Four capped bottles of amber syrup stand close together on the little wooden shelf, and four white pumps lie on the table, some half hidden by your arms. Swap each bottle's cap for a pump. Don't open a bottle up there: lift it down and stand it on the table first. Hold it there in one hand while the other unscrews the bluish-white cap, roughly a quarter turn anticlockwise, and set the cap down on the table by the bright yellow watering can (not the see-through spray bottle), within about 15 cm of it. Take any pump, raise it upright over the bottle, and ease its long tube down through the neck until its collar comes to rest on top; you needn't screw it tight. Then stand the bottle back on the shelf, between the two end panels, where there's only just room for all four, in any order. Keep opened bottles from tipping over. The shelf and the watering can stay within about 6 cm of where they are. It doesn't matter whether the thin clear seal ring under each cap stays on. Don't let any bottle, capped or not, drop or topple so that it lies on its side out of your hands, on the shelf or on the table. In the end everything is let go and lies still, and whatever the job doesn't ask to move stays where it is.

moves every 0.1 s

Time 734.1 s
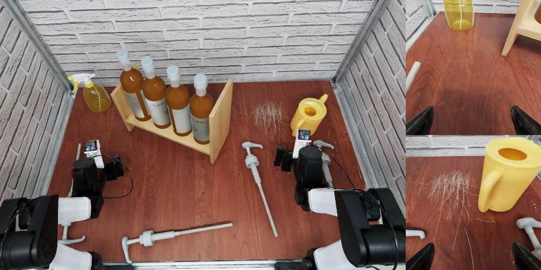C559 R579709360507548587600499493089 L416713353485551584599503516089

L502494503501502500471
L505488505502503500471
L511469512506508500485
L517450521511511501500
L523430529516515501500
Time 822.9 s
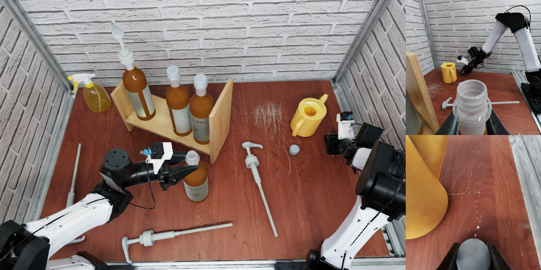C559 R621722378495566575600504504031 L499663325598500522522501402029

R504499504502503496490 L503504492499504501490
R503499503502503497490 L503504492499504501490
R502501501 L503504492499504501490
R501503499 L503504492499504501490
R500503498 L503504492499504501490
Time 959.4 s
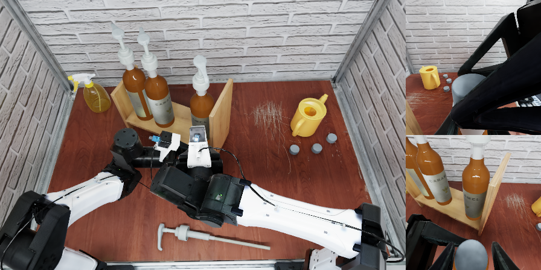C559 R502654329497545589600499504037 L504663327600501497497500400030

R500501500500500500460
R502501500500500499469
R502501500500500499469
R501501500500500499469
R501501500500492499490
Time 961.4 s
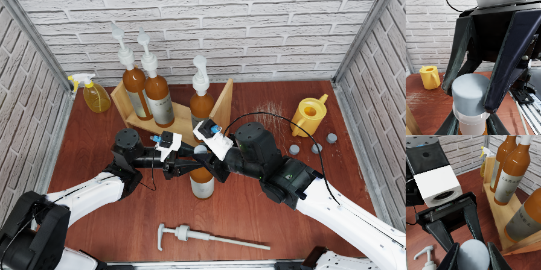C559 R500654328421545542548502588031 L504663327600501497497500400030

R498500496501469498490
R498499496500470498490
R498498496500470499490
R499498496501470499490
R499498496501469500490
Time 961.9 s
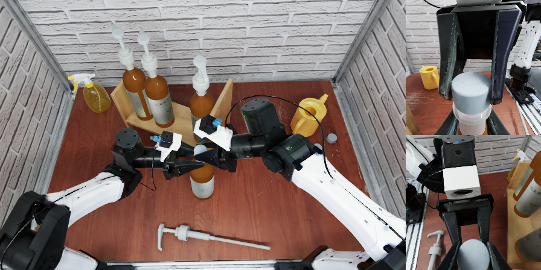C559 R500653327412546511514503599031 L504663327600501497497500400030

R499498496501469500490
R500493497501477501490
R500489497502486501490
R503484499503493502490
R506481500501496502490
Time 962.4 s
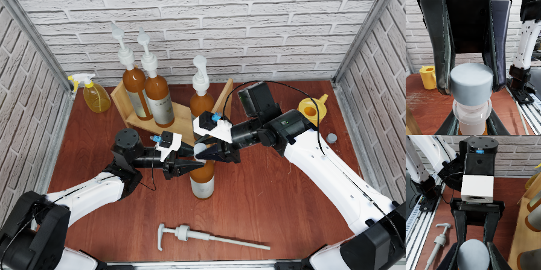C559 R500650327412546494493500600031 L504663327600501497497500400030

R507483501499498502490
R506487500497498501490
R502490497497497501490
R501489497497496502490
R501489498497497502490
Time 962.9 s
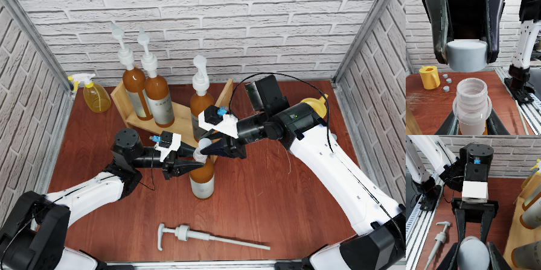C559 R504646328412547495494499600031 L504663327600501497497500400030

R502489499497497503490
R501489498497496503490
R499491498498496503490
R497493498498496503490
R496495498497496504490
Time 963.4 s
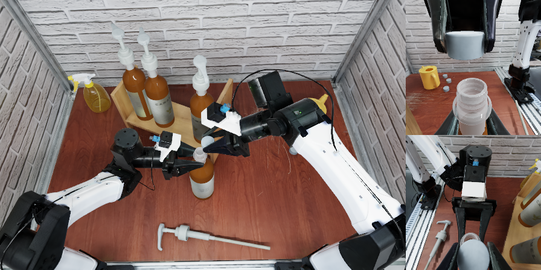C559 R505644328412548495494499600031 L504663327600501497497500400030

R496495498497496504490
R496494498498496504490
R496495499498497503490
R498496499499498502490
R499497499
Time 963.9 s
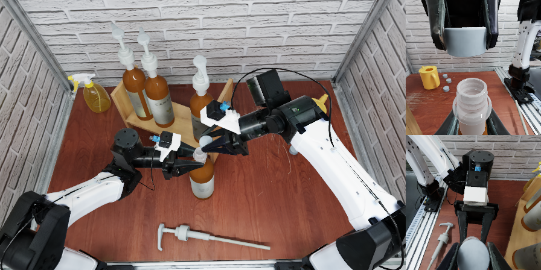C559 R504643328411545492491501600031 L504663327600501497497500400030

hold
hold
hold
hold
R505501505500503500490
R510503509500506499490
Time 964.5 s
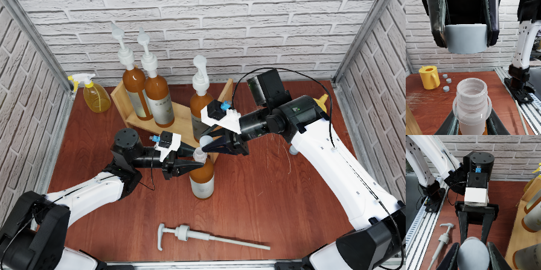C559 R505643328411545492492502600031 L504663327600501497497500400030

R520506518500512498490
R527509524500518498490
R524508520500516497490
R525507522502518497490
R526507525503520497490
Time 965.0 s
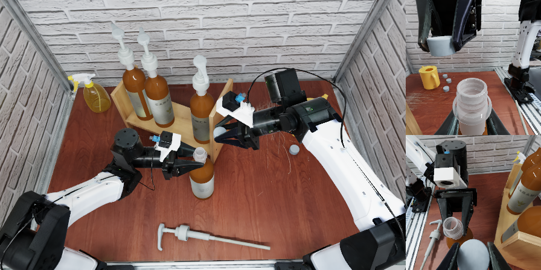C559 R513647336412547506509503600031 L504663327600501497497500400030

R523508522502518497490
R526511526502520497490
R526513529502522498490
R522512524502519498490
R523512528502521498490
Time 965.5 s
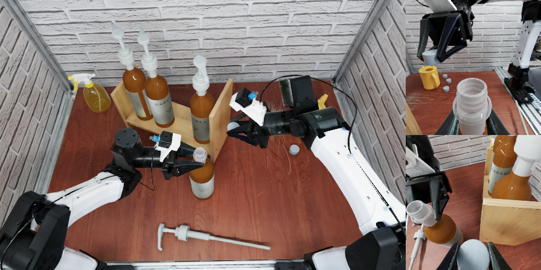C559 R522653345417550524530505595031 L504663327600501497497500400030

R523512531503523498490
R521511526503520498490
R523512529503522498490
R525511532504523498490
R522509527504521498490
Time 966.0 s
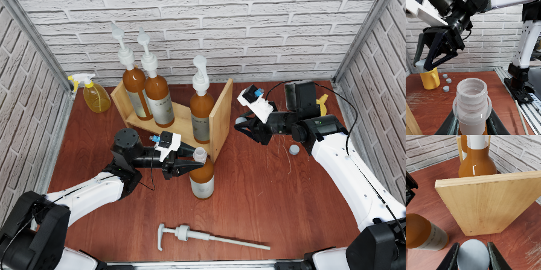C559 R529661354426553541551505586031 L504663327600501497497500400030

R524511529504522498490
R525512533504524498490
R522510528504521498490
R524513531503523498490
R526518535502525498490
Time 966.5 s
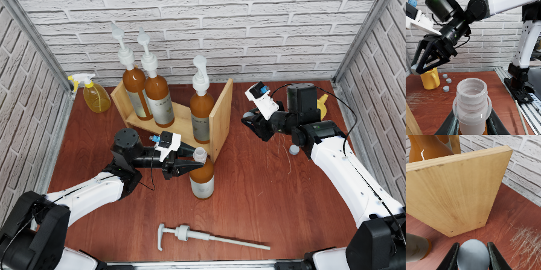C559 R536666363438555556568502573031 L504663327600501497497500400030

R523518530501522499490
R526521532500524499490
R528520534501525499490
R524514529502522499490
R526518530502523498490
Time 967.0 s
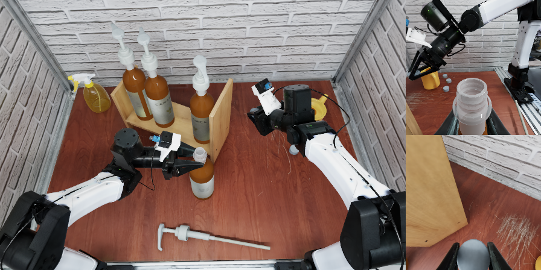C559 R543674373454558567583502556031 L504663327600501497497500400030

R529519531502525498490
R525515527502522499490
R527518528502524499490
R530518529502526499490
R526513525503522499490
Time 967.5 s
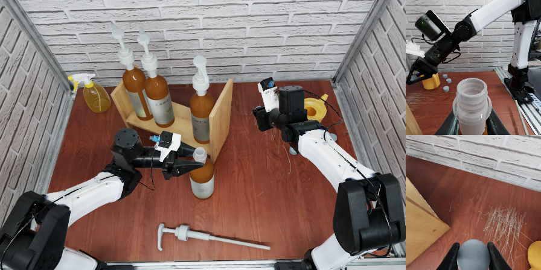C559 R549684382471562573593502536031 L504663327600501497497500400030

R528515526502524499490
R530513529504526499490
R526506527505523499490
R527509528505524499490
R529511528505526500490
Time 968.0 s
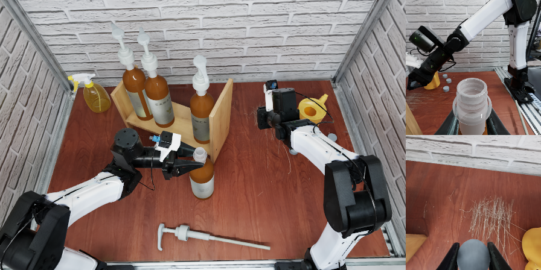C559 R556694389489566575599500515031 L504663327600501497497500400030

R526506526506523500490
R527513523505524500490
R528516522505525499490
R525513521505523499490
R525519519505523499490
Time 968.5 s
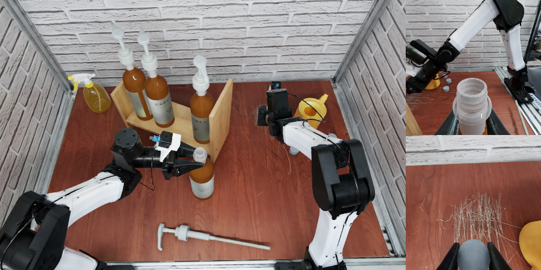C559 R563705395506568573600499492031 L504663327600501497497500400030

R524521516505522499490
R523521515506522499490
R518512512506517499490
R515508510507514499490
R512503510508511499490
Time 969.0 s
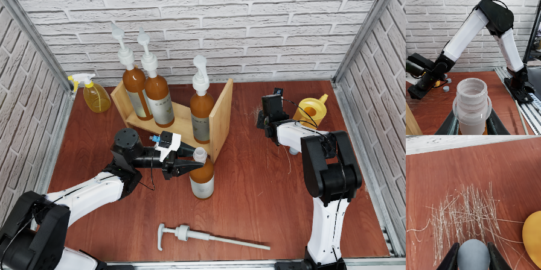C559 R567716397517570570597498478031 L504663327600501497497500400030

R511504511508510499490
R510506509507509499490
R510505508506509498490
R509499507506508498490
R509498507506507498490
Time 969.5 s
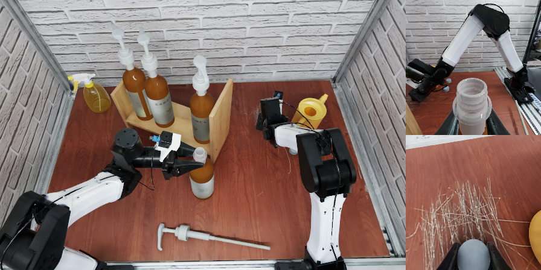C559 R568721398520569569596499474031 L504663327600501497497500400030

R508498507507506498490
R508500506506506498490
R508503505506506498490
R508502504505506498490
R508500503505506498490
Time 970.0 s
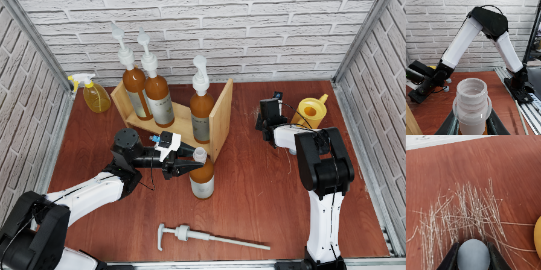C559 R568722399520568571596499474031 L504663327600501497497500400030

R508499502504506498490
R508499502504506498490
R508499501504506498490
R508499501504506498490
R507499501503505498490
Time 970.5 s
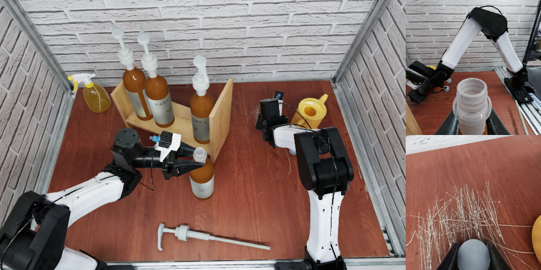C559 R569722400522566572596499471031 L504663327600501497497500400030

R505500499502504499490
R503501498
R501502498
R500502498
R499502499
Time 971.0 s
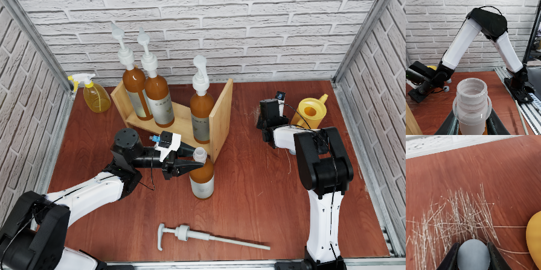C559 R570722400525564572595499467031 L504663327600501497497500400030

R499501499
R499501499499499500521
R499501499499499500521
R499501499499499500519
hold
hold
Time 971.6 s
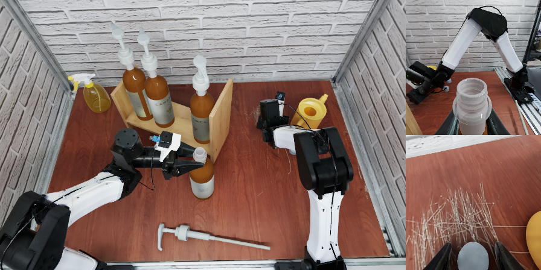C559 R570722400525565572595499467051 L504663327600501497497500400030

hold
R499494498
R498488497
R495471490499497500524
R491453485499495501524
R482440473498488502513
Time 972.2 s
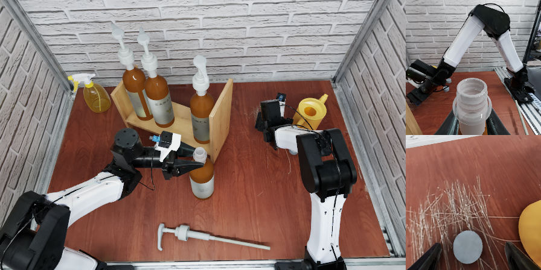C559 R571719396524568569595498469074 L504663327600501497497500400030

R473435465497482503500
R469448459495478502500
R471464457492478501500
R475478459491479501500
R478483457490480500500
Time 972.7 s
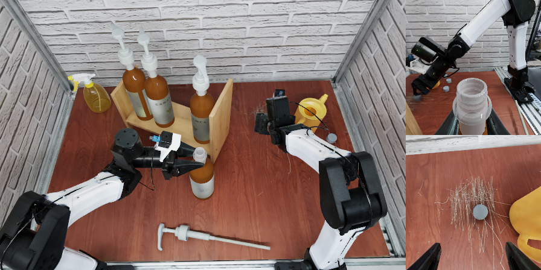C559 R563702382508572569599499490074 L504663327600501497497500400030

R479481455491479500500
R479479456493480500500
R480479455494480500500
R480481454494479500500
R481484453493480500500
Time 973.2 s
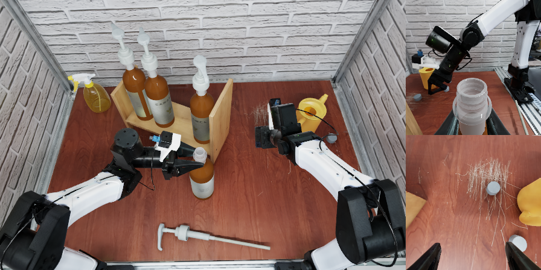C559 R558697366494579562599499511074 L504663327600501497497500400030

R482486451493480499500
R483488450493480499500
R483490448493479499500
R484492448493479499500
R483493447493479498500
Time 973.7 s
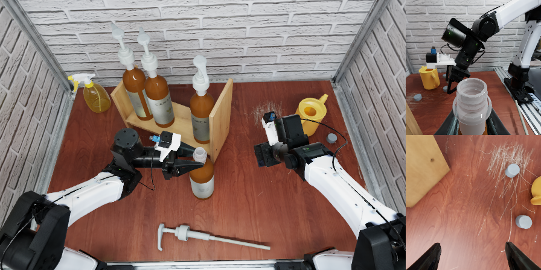C559 R554693349483583553595499532074 L504663327600501497497500400030

R483494446493480498500
R487495460495485499500
R488497460495485499500
R487499458494484498500
R483499451494482498500
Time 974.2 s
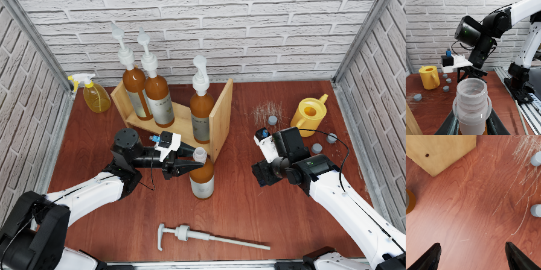C559 R549693334477587543587499549074 L504663327600501497497500400030

R487497461495486499500
R487498461495486498500
R485500459495485497500
R481502452494483497500
R489500464496488498500
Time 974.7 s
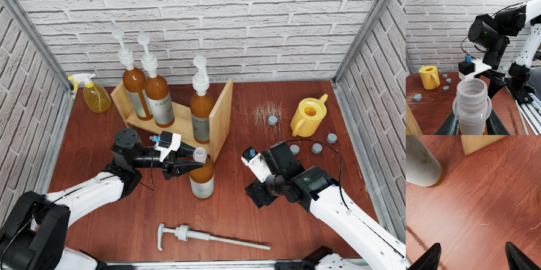C559 R542694319472590533576500565074 L504663327600501497497500400030

R489501466496489497500
R485503465495488496500
R478505459495485495500
R476505460495485495500
R475506464495487494500
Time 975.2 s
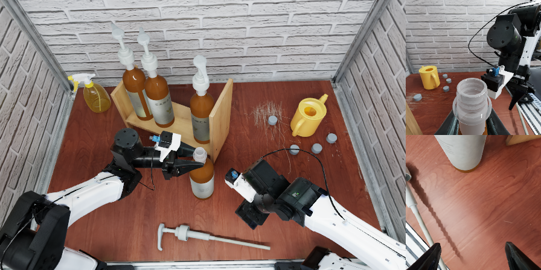C559 R533696305471593522560500580074 L504663327600501497497500400030

R474507468494488493500
R470506474494489493500
R466501479496489494500
R462497483497489495500
R460496486498489495500
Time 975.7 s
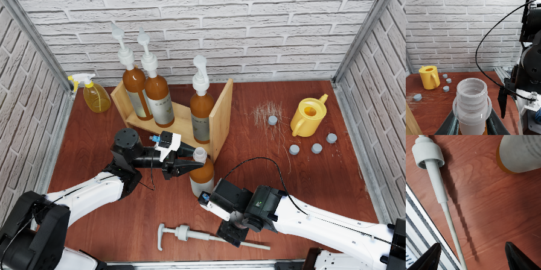C559 R520701294479597510543500590074 L504663327600501497497500400030

R459497488498489494500
R460497490498489494500
R473496492498492495500
R479495494498493495500
R482495494498493495500
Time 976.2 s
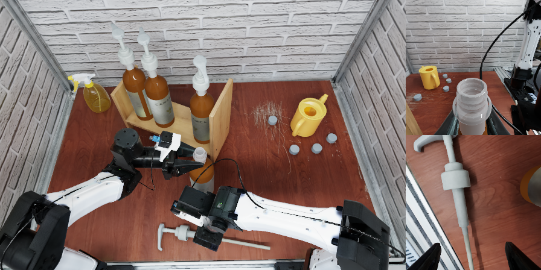C559 R505703292485599505532500595074 L504663327600501497497500400030

R480495494498492495500
R483496494499492495500
R488495494499492496500
R491494494499493496500
R496494495499495497500
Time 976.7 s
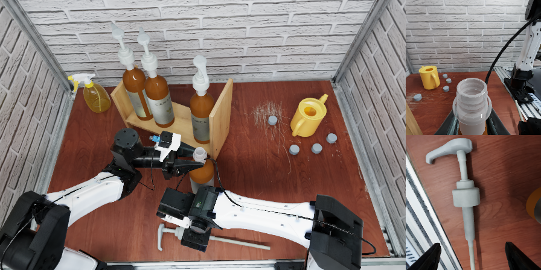C559 R498704291488599503525500597074 L504663327600501497497500400030

R496494495499495497500
R496494495499495497500
R494494495499495497500
R493495495499495497500
R496495495499495497500
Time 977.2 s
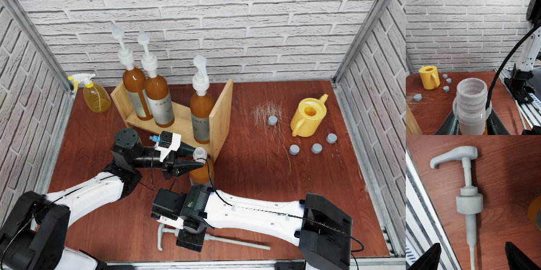C559 R495704290490599502522500597074 L504663327600501497497500400030

R499494495499496498500
R501494496499497498500
R502493496499497498500
R501493496499497499500
R501493496
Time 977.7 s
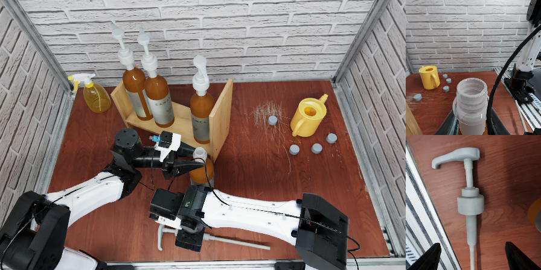C559 R495704290491600502521500598074 L504663327600501497497500400030

R501495496
R501496497
R501498498
hold
hold
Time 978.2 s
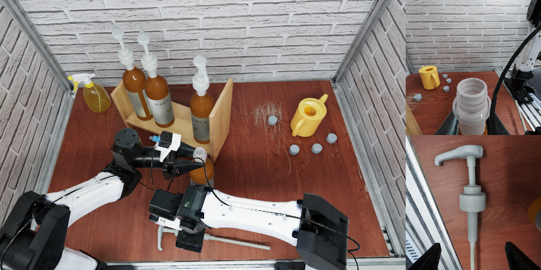C559 R495703289492600501519500598074 L504663327600501497497500400030

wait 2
R497505501500501499500
R494511501
R488524503500501496500
R483536504499501495500
R478543506499501494500
R478543506499501495500
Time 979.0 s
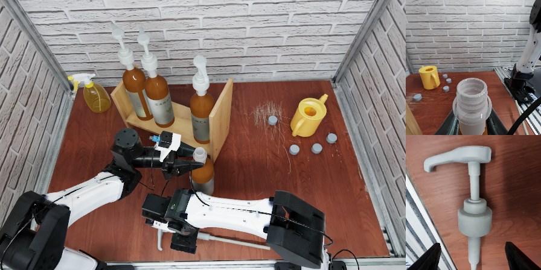C559 R491714290500600499518501598074 L504663327600501497497500400030

R480534506500502497500
R483526505
R489514504501502500491
R493508503501502501491
R496504503501502501495
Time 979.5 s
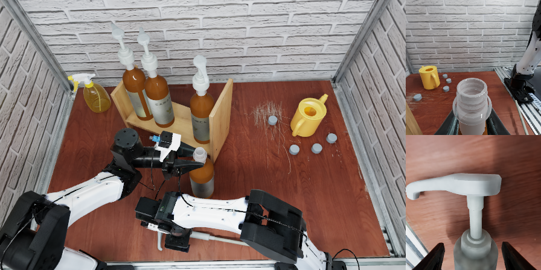C559 R487721290502600498517501598066 L504663327600501497497500400030

R497504503
R498504502
R498504502
R499504502501502500491
R500504502501502499491
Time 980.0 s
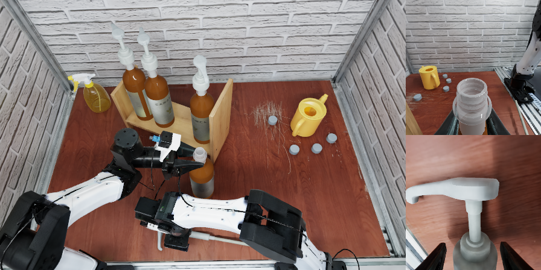C559 R486722291502600499519501598060 L504663327600501497497500400030

R500503501501501499495
hold
hold
hold
R499499500500500500460
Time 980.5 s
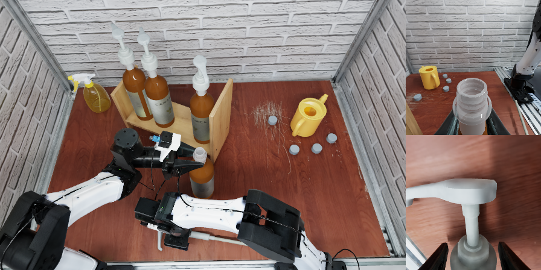C559 R486722291502600499519500598051 L504663327600501497497500400030

R500499500500500500460
R500500500499500500460
R501500499499500500460
R501500499499500500460
R502493499500500501490
R504486499500500502490
R507467498501500505490
